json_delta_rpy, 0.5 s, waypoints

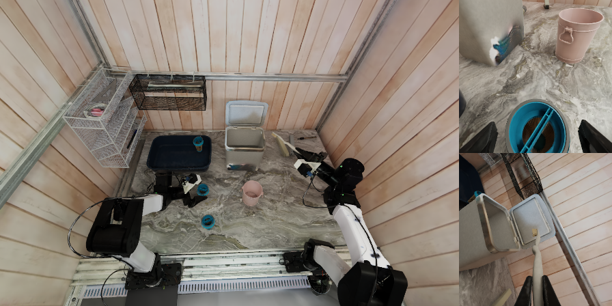R 326 -263 317, 82 58 1, 28 -40 87, 9. L 312 121 79, 27 -88 -40, -96 -29 0, 84. Camera -92 52 865, 61 -8 -79, -9 -100 3

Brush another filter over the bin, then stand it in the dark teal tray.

{"right": {"position": {"x": -0.2, "y": 0.3, "z": 0.3}, "rotation": {"roll": 0.1, "pitch": 0.3, "yaw": -0.1}, "grip": 0.00}, "left": {"position": {"x": -0.1, "y": -0.6, "z": -0.4}, "rotation": {"roll": 0.7, "pitch": -0.2, "yaw": 0.1}, "grip": 0.17}}
